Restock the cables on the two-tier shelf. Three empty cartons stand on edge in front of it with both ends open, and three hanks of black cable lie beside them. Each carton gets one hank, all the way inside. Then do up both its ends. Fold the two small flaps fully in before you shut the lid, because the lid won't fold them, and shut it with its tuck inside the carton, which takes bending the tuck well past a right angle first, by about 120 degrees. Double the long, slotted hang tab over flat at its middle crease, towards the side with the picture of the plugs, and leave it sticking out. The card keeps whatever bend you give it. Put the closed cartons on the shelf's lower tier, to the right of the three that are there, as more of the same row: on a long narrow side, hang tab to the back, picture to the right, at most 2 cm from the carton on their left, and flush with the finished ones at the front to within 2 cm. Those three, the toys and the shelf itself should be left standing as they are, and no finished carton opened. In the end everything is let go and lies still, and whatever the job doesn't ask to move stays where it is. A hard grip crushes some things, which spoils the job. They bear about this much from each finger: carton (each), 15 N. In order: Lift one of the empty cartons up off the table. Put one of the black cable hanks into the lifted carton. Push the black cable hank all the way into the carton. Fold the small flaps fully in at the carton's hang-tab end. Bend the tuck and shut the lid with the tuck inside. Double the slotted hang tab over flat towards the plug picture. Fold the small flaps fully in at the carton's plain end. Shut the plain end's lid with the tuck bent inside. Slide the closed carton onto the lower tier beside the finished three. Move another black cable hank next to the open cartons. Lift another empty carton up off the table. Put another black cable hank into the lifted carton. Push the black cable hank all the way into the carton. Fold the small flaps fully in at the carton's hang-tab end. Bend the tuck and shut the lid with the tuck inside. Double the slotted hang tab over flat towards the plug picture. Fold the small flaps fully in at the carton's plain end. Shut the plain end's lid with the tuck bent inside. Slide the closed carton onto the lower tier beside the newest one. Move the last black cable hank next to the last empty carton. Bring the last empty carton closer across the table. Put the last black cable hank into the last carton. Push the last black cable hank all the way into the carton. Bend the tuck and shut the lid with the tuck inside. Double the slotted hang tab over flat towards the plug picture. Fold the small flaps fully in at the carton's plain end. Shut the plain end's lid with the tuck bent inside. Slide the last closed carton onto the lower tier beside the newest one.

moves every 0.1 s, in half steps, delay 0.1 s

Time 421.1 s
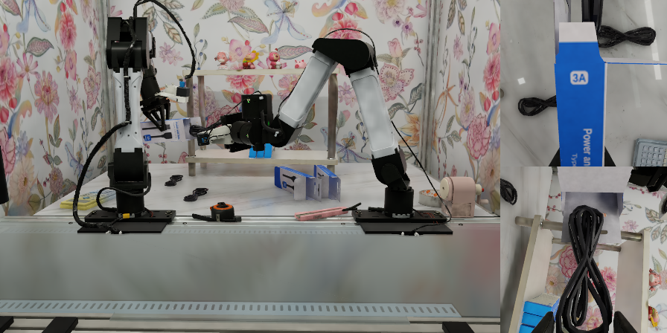C511 R476540587451503587486401496045 L435540601531595498475507404022

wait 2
L502496500
L502496498
R500494500 L502496498502508498500
R500492500502500502490 L504496498504514498500
R500492500 L504496498504516500500
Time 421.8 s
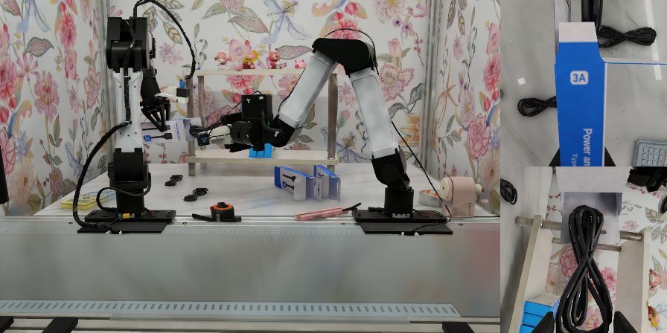C511 R476540587451503587486401496045 L435541601531595498474507404022

R500490500 L502496498504514500500
R500490500 L508496498502512500500
R500490500 L512496497502510500500
R500490500 L520496497500510500500
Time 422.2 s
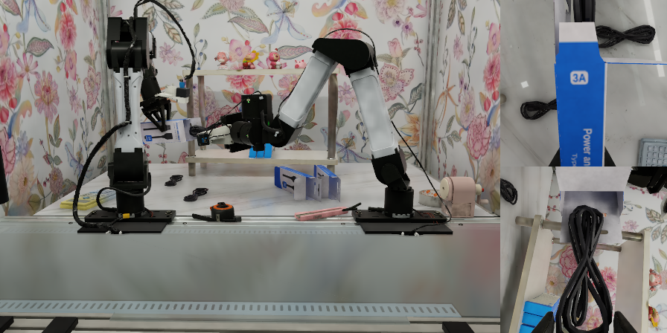C511 R476540587451503587486401496045 L436541601532595498470508405022

R500492500 L526496495500510500500
R500494500 L532496495498508500500
R500494500 L536496492498508500500
R500498500500500500490 L540496490496504500500
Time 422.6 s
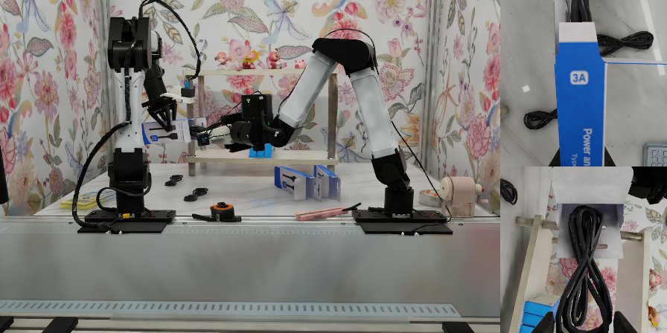C511 R476540587451503587486401496045 L441541600531595496464508407021

L544496490494502500500
R498500500 L547496488494498500500
R498504500500500498490 L549496486492496500500
R496504498 L547496486492496500500
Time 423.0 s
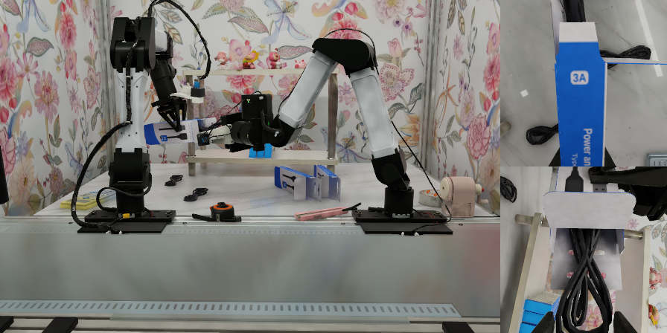C511 R477540588453503588486401496045 L449541598531595493462505408021

R496506498500498496490 L543496486492494502500
R494506496 L534496488494496502500
R492506496500496496490 L526496491
R492506496500494496490 L514496493
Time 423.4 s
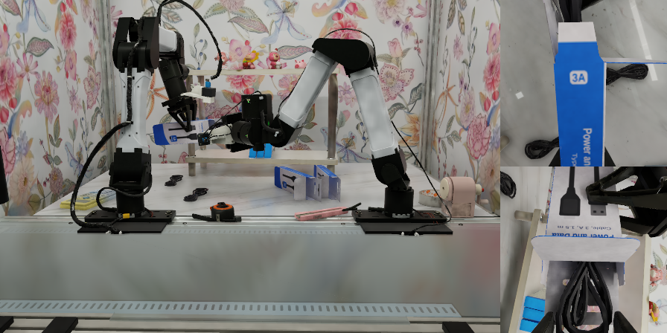C511 R477540588454503589486401496045 L455541597530595491462503407021

R490506494500494496490 L506496496
R490506494500494496490 L502496498
R490506496500494496490 L502496498
R492506496500494496490
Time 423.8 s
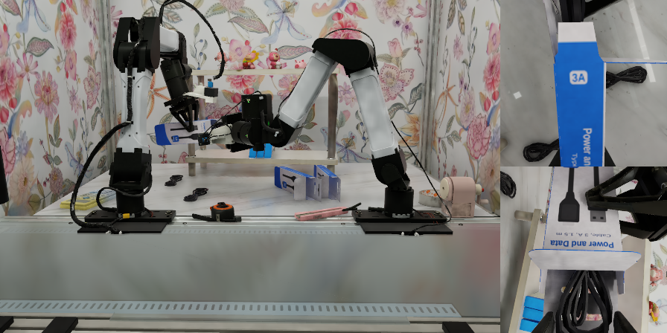C511 R477540588454503589486401496045 L456541596530595490463502407021

R492506496500494496490
R492504496
R492504496
R494504496
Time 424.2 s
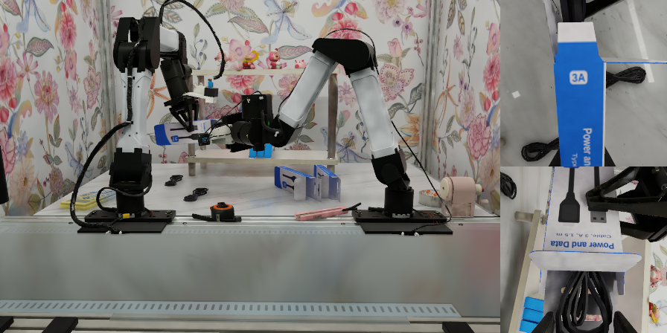C511 R477540588454503588486401496045 L456541596529595490464501407021

R494504496 L502496502
R494504496 L502496502
R494504496 L502496502
R496504496 L502498502
R496504496
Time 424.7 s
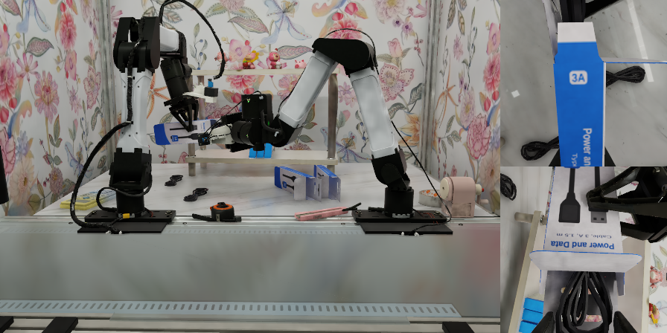C511 R477540588453503588486401496045 L456540596529595490464501407021

R496506496 L504498502
R496506496 L504498502
R496504496
R498504498
R498504498
R498504498
R498504498
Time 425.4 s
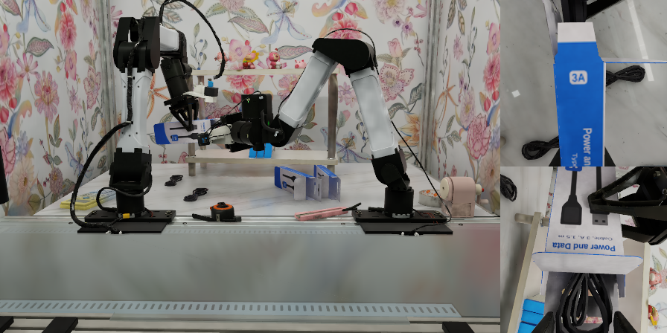C511 R476540588452504588485401496045 L456540596529595490463501407021

hold
hold
hold
R502502500498502500514 L500502502
R502502500498502500506
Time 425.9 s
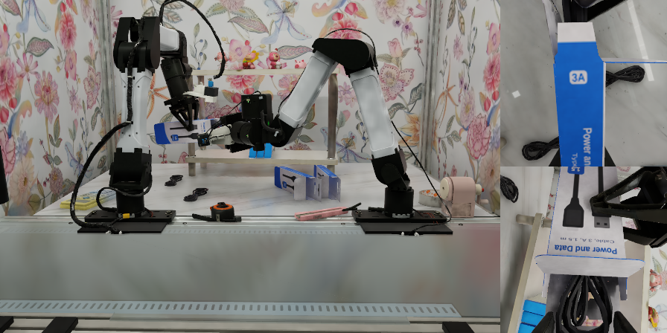C511 R475541587450505586483402496047 L457540596530595490463502407021

R506496504500506504519 L496502502
R521484515502514510513 L486504501
R523484519502516510509 L474506505500498504500
R523486519502516508500 L464506508502500504500
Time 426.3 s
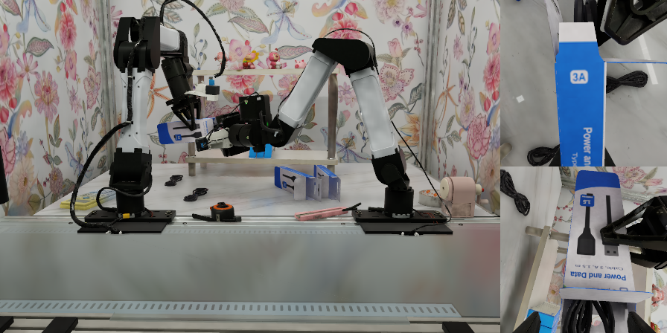C511 R473543585446508584481402496066 L458540596532594490462503408021

R519486515502514508500 L451506512504500504500
R515490511500510506500 L441506515
R510492510500508506480 L446504510504498504500
R508494508500506504480 L456504508
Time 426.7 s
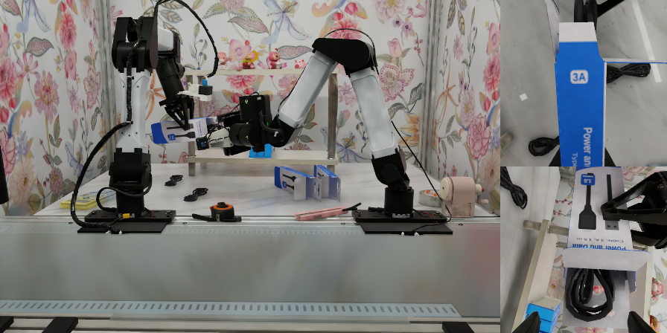C511 R475542586449507586481402497062 L452540598533594493462506408021

R506494506500504504461 L472506501
R504494504500502504472 L480506499
R502498504500502504477 L498506494496498504500
R502500504498502502491 L512506489494498506500
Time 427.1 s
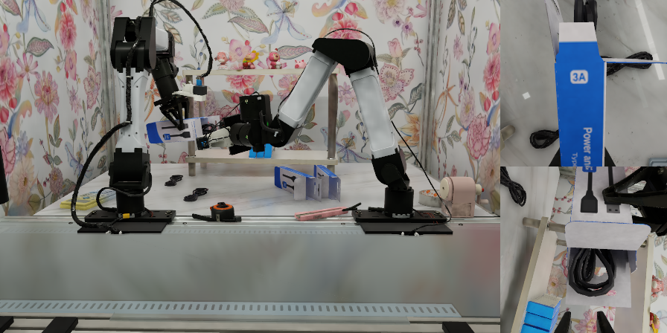C511 R475542586451506587482402497017 L449539599533594494462507408021

R502502504498502500495 L531506485492498506500
R502504502 L545506480490498506500
R502506502 L549506476490496506500
R502506502 L543506476488492509500
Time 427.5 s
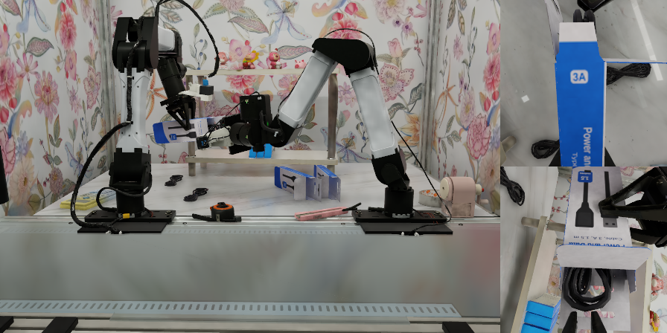C511 R475541586451506587482402497010 L455539597532594491459506409021

R502506502 L533506478490490508500
R500504502 L523506483490490508500
R500504502 L511506487492492506500
R498504500 L508506490494494506500
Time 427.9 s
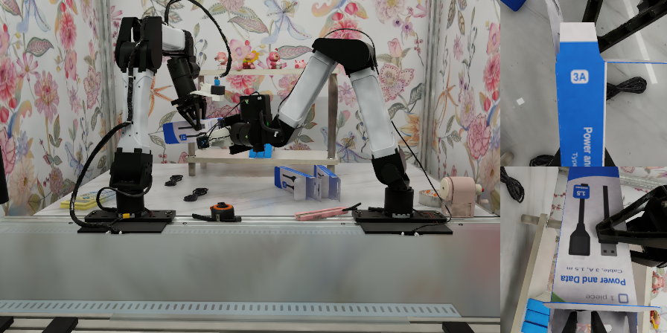C511 R476541587453506588482402497010 L462540594531594489459502409021

R496500498500496500514 L488506499498498504500
R494494498500496504514 L470504505500500502500
R494488496502496506526 L455504512502498502500
R494486496502496506519 L445504517502494502500
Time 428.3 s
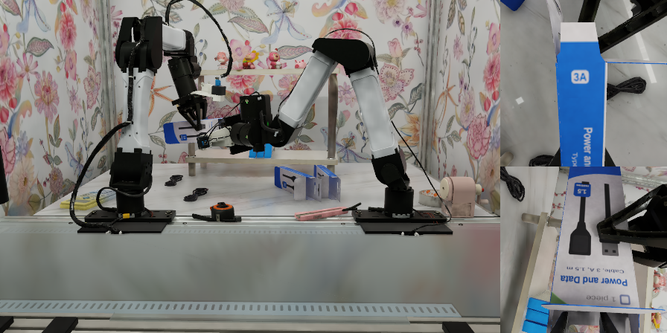C511 R476542587452506588483402497028 L461540595531595489459503409021

R496488498502498506540 L456504510500494502500
R498488498502498504540 L474504503
R498490498502500504532 L502504492496498504500
R498492498502500504512 L519504485494496504500
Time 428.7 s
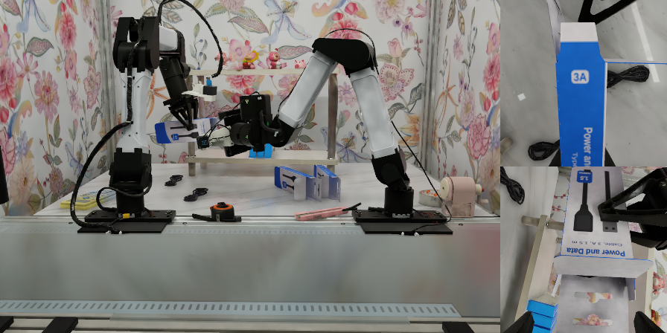C511 R476541587452506587483402497084 L456540597531595491462504408021

R498492498 L521504485494498504500
R500492500 L519504485494498504500
R500494500 L508504490494496504500
R500494500 L500504494496494504500
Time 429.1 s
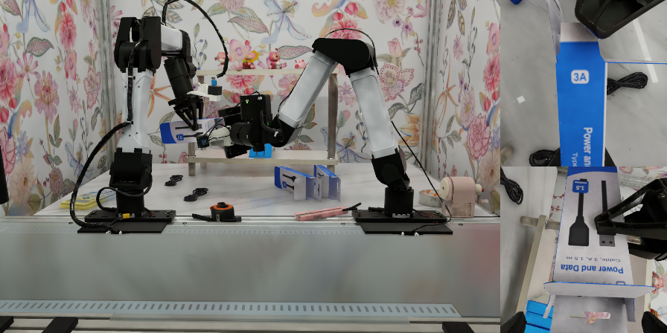C511 R476541587451505587484401497088 L460540595531595490460503408021

R500496500 L496504494496494504500
L494504496496494504500
L494504496496496504500
L494504496496496504500
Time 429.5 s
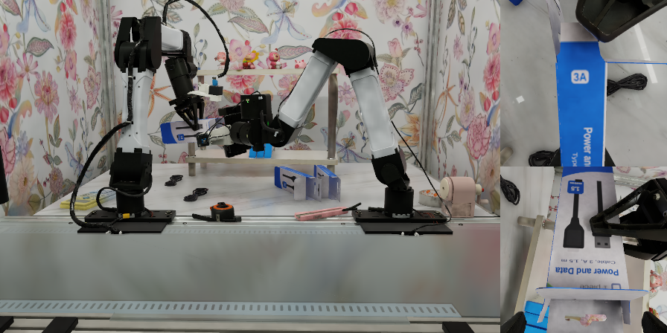C511 R476540587451504587485401496088 L460540595531595490460503408021

L494504496496496504500
L494504496
L494504496
L496504496
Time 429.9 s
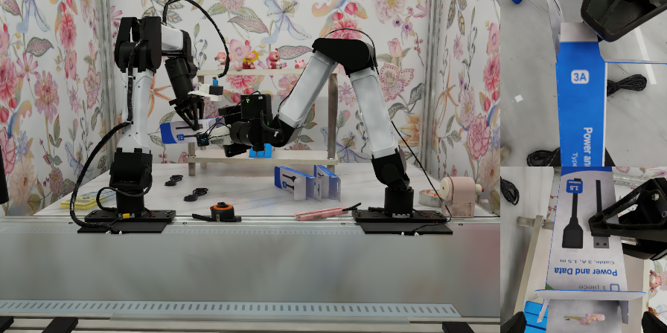C511 R476540587451504587485401496088 L460540595531595490462502408021

L496504496
L496504496
L498504496
L498504498
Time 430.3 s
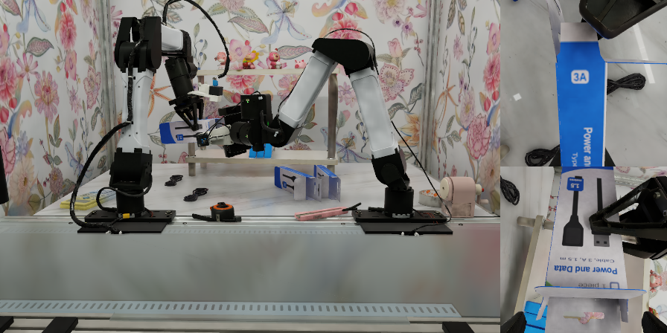C511 R476540587451504587485401496088 L460540595530595489462501407021

hold
hold
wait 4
R500500500500500498460 L500502498498498500500
R500500500500500498460 L500502498498494500500
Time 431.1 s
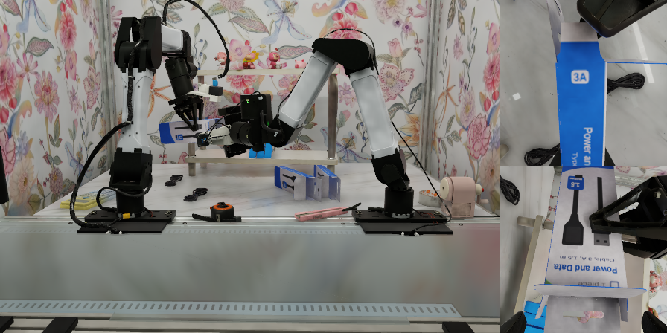C511 R476540587451504587485401496079 L459540595529595489462501407021

R500500500500500498470 L512502493496494500500
R500500500500500498491 L524500491496494500500
R500500500500500498495 L528498491
L526498491498498500500
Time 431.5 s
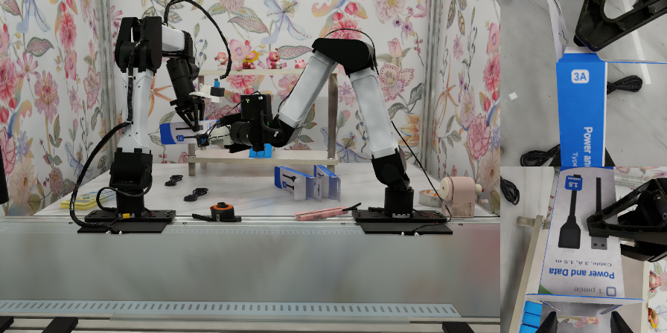C511 R476540587452504587485401496040 L461540594529595488464499407021

R500502500496500506500 L518498493
R498500498493498512500 L518496493
R498498498485498527500 L518496495
R498498498480500537500 L518496495498502494500
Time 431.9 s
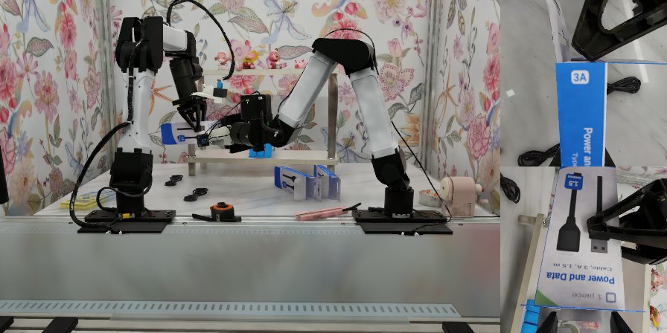C511 R476541587452505588486401498040 L461541593526596488465498406021

R504500502481504533500 L502496504502502494500
R510500506487508525500 L484496511504504492500
R520498489487520527491 L484496511504502492500
R527496469485532533491 L488496509502502492500
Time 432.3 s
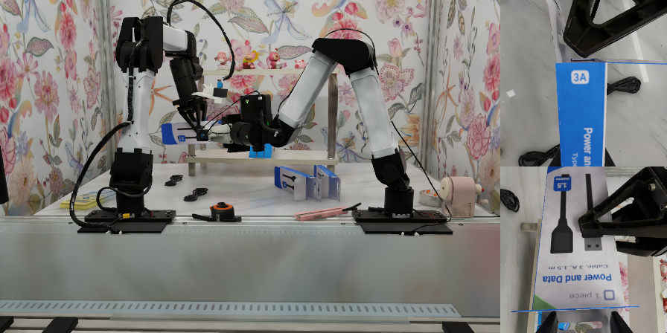C511 R476541587453505588498400504038 L461541594527596488464498407021

R518494453475526555477 L494496506502502494500
R507492442467516576481 L500496504
R498490452458508598478 L500496502
R492488458451506614487 L498498504
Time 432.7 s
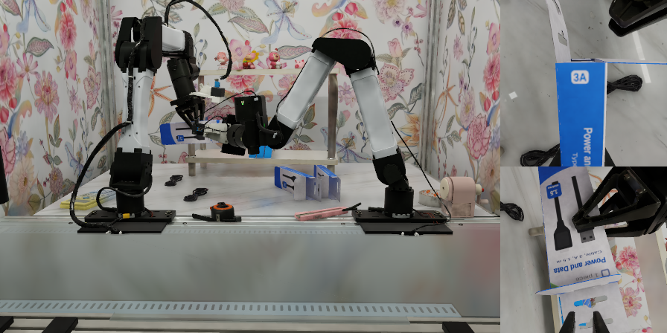C511 R475541578459505591526405517003 L460541594528595488463499407021

R485488469444504627500 L498498502
R477486477440504635500
R471486489440506633500
R468492495444506625500
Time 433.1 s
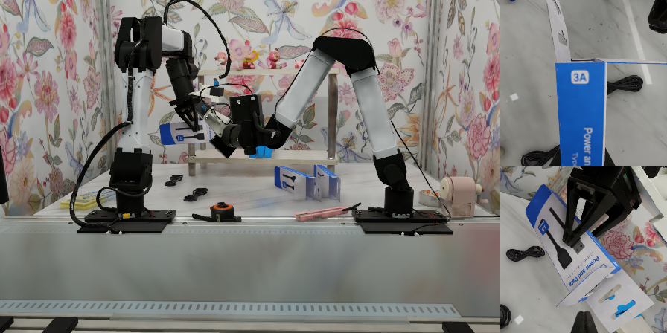C511 R471538574457504590573443537000 L460540594530595488463500407021

R474504499454506596500
R480508501465506572500
R490506500478504545500
R496502500487504527500
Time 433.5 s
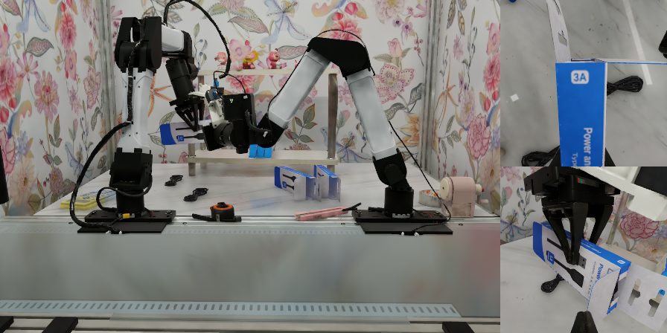C511 R468538575457504590588481543000 L460540594530595488463500407021

R498500498493504514500
R498500498494504510500
R498500498496502506500
hold
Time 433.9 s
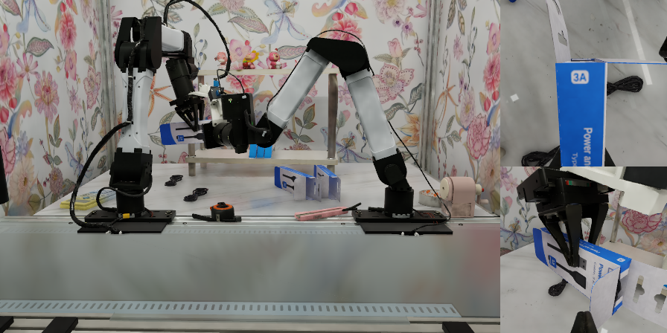C511 R468537575458503591590489542000 L460540594530595488463500407021

hold
hold
hold
hold
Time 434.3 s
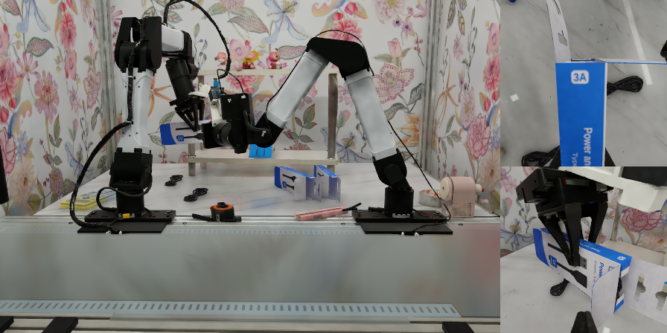C511 R468538574458504591590491542000 L460540594530595488463500407021

hold
hold
R486506509494494500500
R473512517488490501500
R471508531490490502500
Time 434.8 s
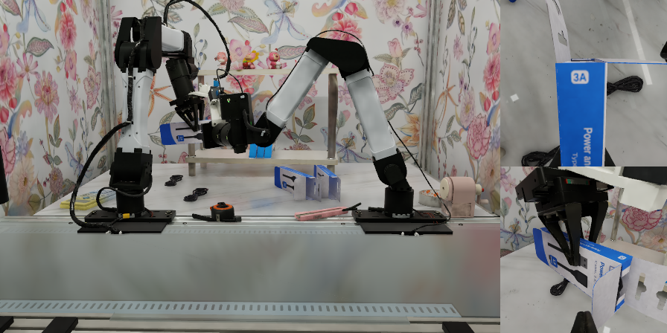C511 R466537574457505590590492543000 L460540594530595488463500407021

R480504539492494504500
R500506538
R511504528
R519502517
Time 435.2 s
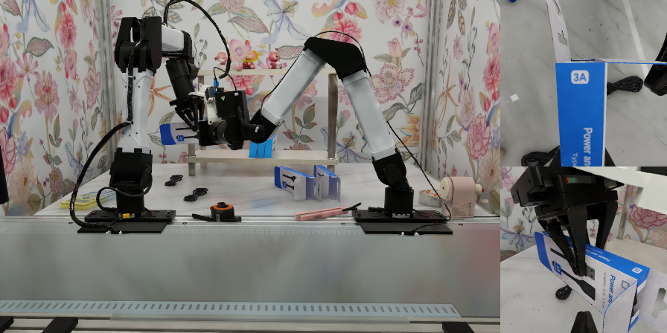C511 R464538579456507589589495544000 L460540594530595488463500407021

R525500513
R535500510
R540488508
R542476508502500506500
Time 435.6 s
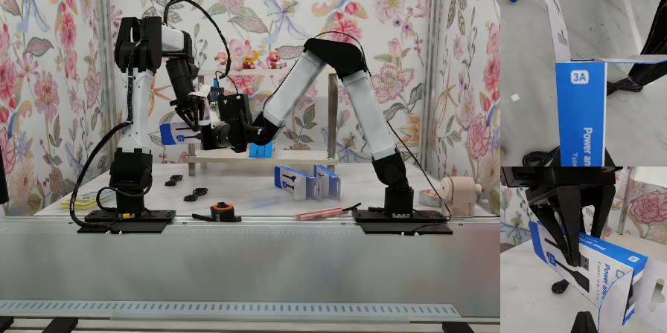C511 R467542580455510589589492546000 L460540595530595488463500407021

R540468508502500510500
R539468510504500510500
R541470514504500510500
R541470520504502508500
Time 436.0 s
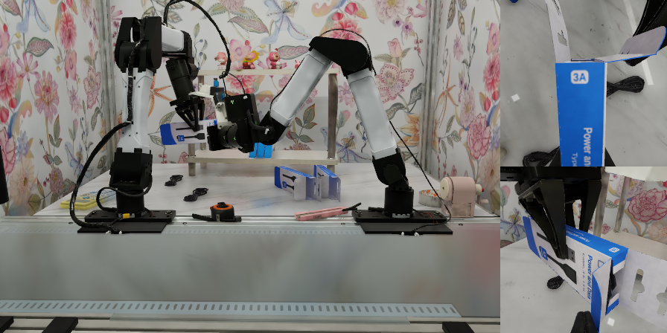C511 R470542580454510588588493547000 L460540595530595489463501407021

R541470522504504508500
R537470510504506506500 L498500496
R534472496504506506500 L498500496
R531470483504504506500 L498500496
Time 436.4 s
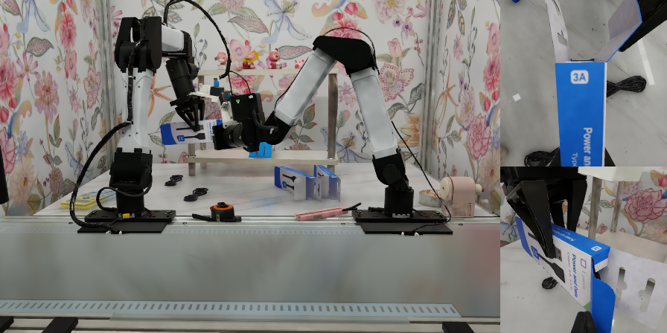C511 R473541581455510588588493546000 L460540595530595489463501407021

R533472476504504506500
R531472487504502508500
R528474501504500508500
R525476517502500508500
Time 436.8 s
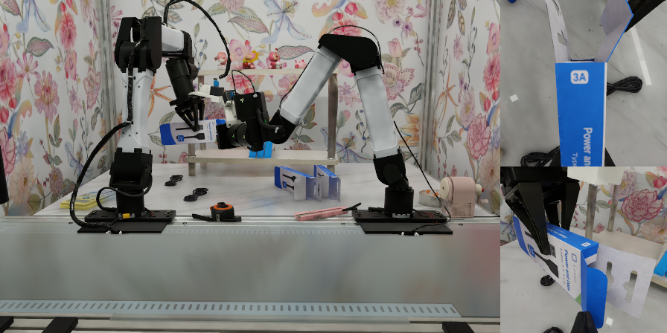C511 R476541579455510589589493546000 L460540594530595488463500407021

R523476523502500506500 L500500504
R517476525502498506500
R511478526502498506500
R503480522504498506500
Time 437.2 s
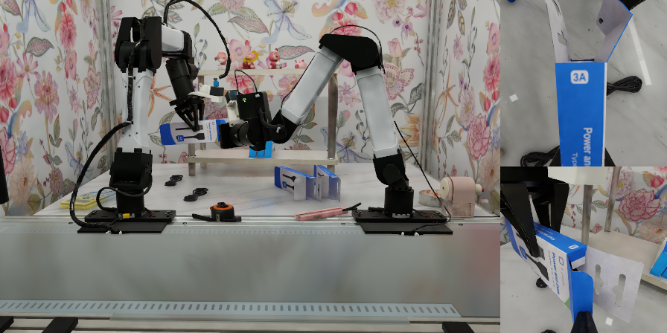C511 R478541582456510589589494545000 L460540594530595488463499407021

R497480522504498506500
R493478520504500506500
R489480517504500506500
R491486512
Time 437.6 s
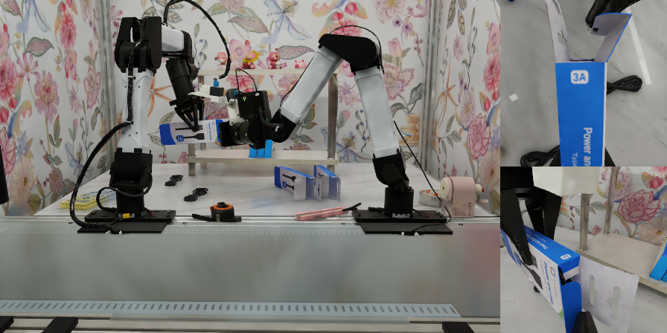C511 R477539584456509589589495545000 L460540594530595488463499407021

R492490508
R496490506
R500490506
R500490506
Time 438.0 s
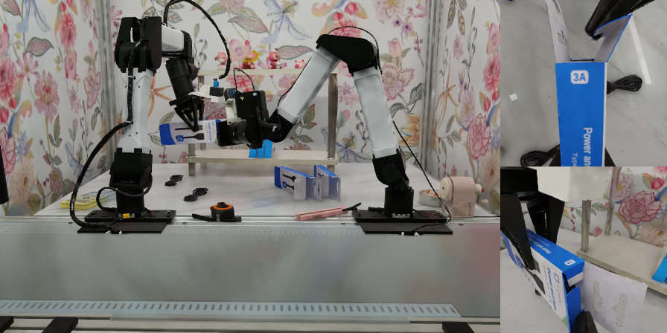C511 R476539585456509589589495545000 L460540594529595488463499407021

R500490506
R500490506
R500490504
R500494502
R500496500
hold
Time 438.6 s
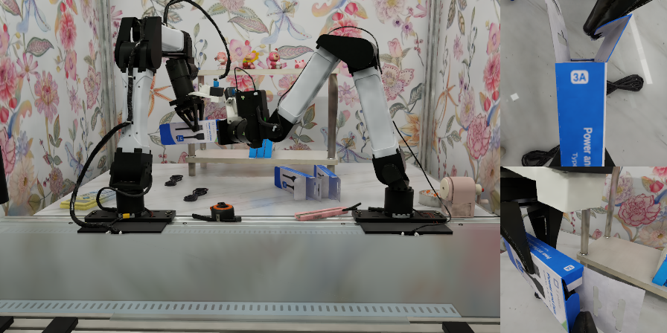C511 R476538585456508589589495545000 L460540594529595488463500407021

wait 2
R514496491502502498500
R529494481504504498500
R536496466504512496500
R544496456504522496500
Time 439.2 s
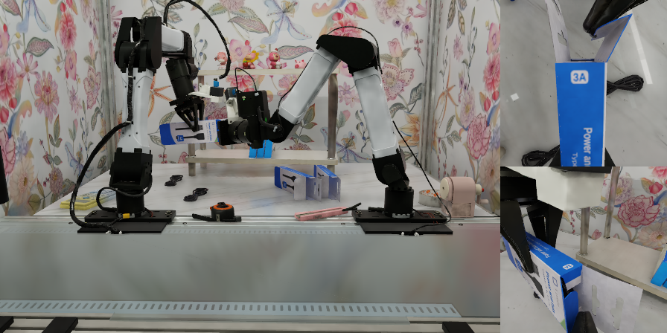C511 R478539585457508590590493543000 L460540594530595488463500407021

R518488451504528498500
R500492454504534498500
R477494473502534498500
R457506488500532496500
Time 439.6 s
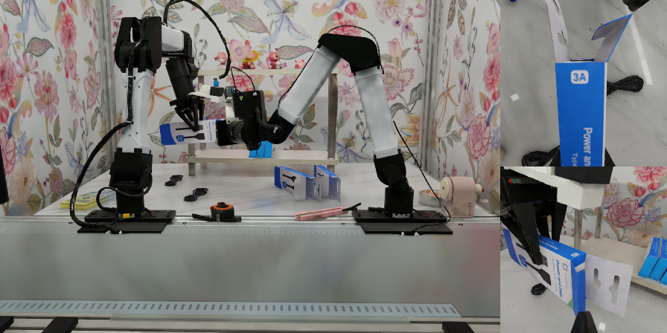C511 R475535577467504594594494534000 L460540594530595488463500407021

R468518501498522494500
R480522509498512494500
R503520514498506494500
R509516518498504496500
